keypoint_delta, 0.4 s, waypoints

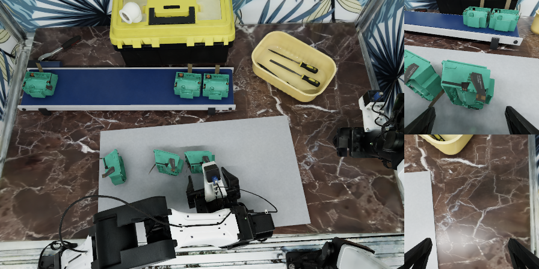R 376 723 291, 0 90 43, 100 0 1, 92. L 15 809 226, -25 41 88, 96 1 27, 86. Camera 871, 0 92 39, 100 0 0

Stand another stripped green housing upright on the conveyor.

R500500501496501500505500500 L501505509505502500496502498
